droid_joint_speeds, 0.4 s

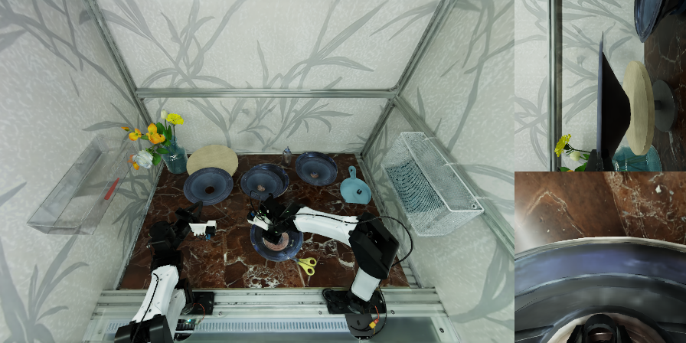R joints 50 103 68 -36 -5 -14, 237 4 55, 14 30 -94, 90 -43 0, 27. L joints 14 47 10 34 36 91, 295 264 196, 91 -42 -6, -5 2 -100, 2. Camera -116 47 890, 64 0 -77, 0 -100 0

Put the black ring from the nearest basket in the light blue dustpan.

[0.01, -0.01, -0.01, 0.00, -0.02, -0.01, 0.85, 0.00, 0.00, 0.00, 0.00, 0.00, 0.00, 1.00]
